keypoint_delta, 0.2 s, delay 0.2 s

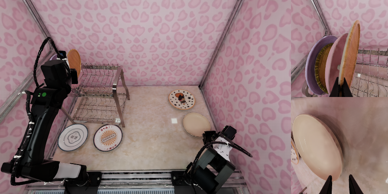R 377 825 346, -5 84 55, 6 55 -83, 25. L -399 410 518, -40 24 89, 90 29 32, 5. Camera 890, -1 77 64, 100 1 0

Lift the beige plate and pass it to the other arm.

R499500500498497504498502496 L501501502495501498505504502
